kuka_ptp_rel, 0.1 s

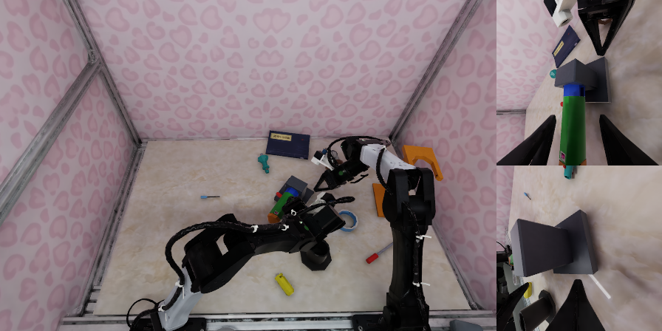R joints 2 135 109 -66 -41 -31, 440 -173 57, -7 66 -74, 52 -62 -60, 0. L joints -63 121 83 -14 -50 8, 342 -78 101, 85 1 -52, -41 -61 -68, 62. Camera -108 85 871, 63 -1 -78, -1 -100 0

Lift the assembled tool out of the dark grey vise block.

R: PTP_REL {A1 0.21, A2 0.39, A3 -0.06, A4 0.70, A5 -0.22, A6 0.37}
L: PTP_REL {A1 0.01, A2 0.02, A3 0.08, A4 -0.21, A5 0.04, A6 -0.13}
L: GRIP(62.5)
